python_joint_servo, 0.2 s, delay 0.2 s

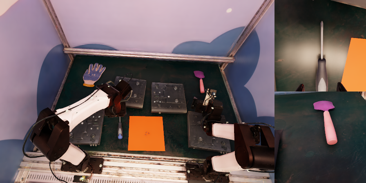R joints 1 87 21 39 6 3, 375 -331 83, 88 -13 -45, -15 -99 -1, 98. L joints -31 89 65 -61 -3 -42, 242 157 107, 10 -1 -99, 15 -99 2, 38. Camera -92 43 851, 55 2 -84, 6 -100 2
right.servo_j([0.010, 1.524, 0.361, 0.689, 0.111, 0.061])
right.gripper.move(0.098)
left.servo_j([-0.549, 1.548, 1.131, -1.057, -0.050, -0.728])
left.gripper.move(0.038)

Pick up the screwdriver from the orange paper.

left.servo_j([-0.588, 1.591, 1.194, -1.181, 0.003, -0.779])
left.gripper.move(0.037)
